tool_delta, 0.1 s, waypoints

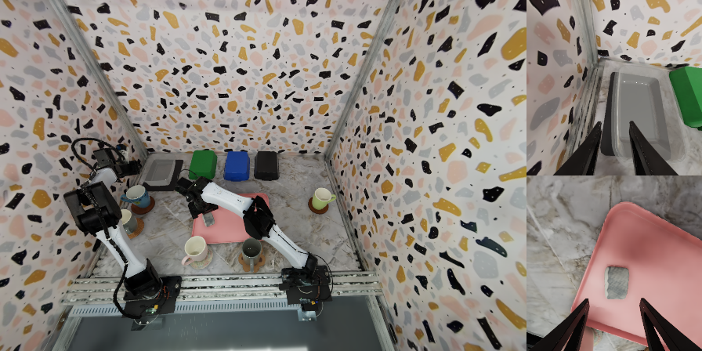R -230 811 450, -11 98 17, 87 1 49, 68. L -611 757 667, -3 63 77, 98 -12 14, 35. Camera 891, 4 76 64, 100 -5 0

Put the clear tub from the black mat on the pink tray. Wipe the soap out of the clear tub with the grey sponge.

R498503506498498500501 L476501515492491489501
